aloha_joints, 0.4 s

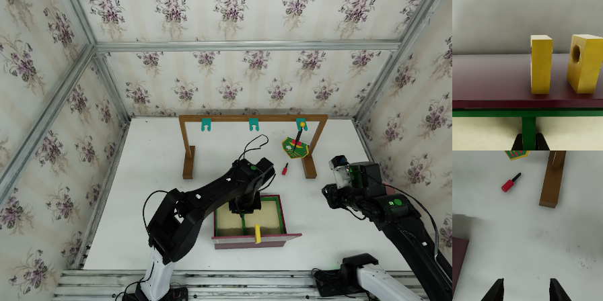R joints 6 49 46 -49 0 1, 241 -279 179, 62 6 -78, 9 -100 0, 39. L joints -51 117 95 -69 0 -47, 241 3 83, 1 0 -100, -7 -100 0, 8. Camera -109 95 891, 61 -6 -79, -10 -99 0
[-0.889, 2.041, 1.661, -1.199, 0.007, -0.822, 0.08, 0.109, 0.861, 0.799, -0.849, 0.006, 0.011, 0.40]

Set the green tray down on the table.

[-0.832, 1.982, 1.795, -1.388, 0.008, -0.758, 0.00, 0.109, 0.861, 0.799, -0.848, 0.006, 0.011, 0.40]
